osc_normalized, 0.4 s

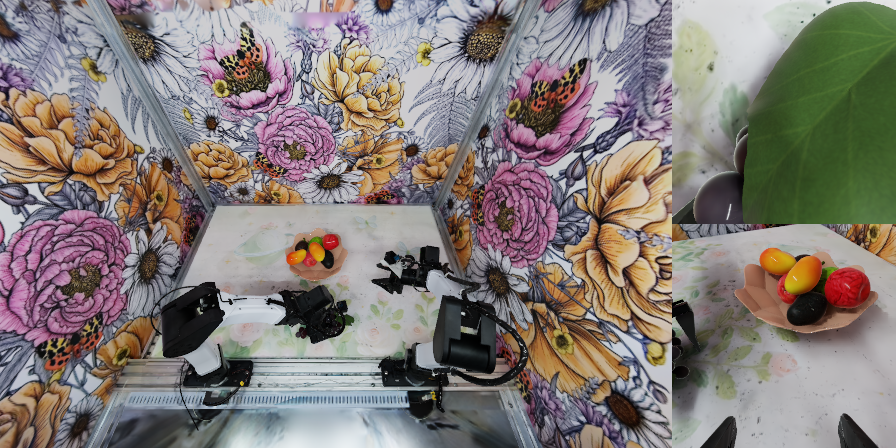R 283 -208 128, 33 85 -42, 93 -37 -1, 63. L 153 -24 15, 11 -40 -91, -97 -24 0, 92. Camera -131 -58 889, 65 0 -76, 0 -100 0

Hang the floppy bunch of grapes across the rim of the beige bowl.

[0.000, 0.000, 0.000, 0.000, 0.000, 0.000, -0.35, 0.001, 0.003, 0.003, 0.001, -0.010, 0.001, -0.10]
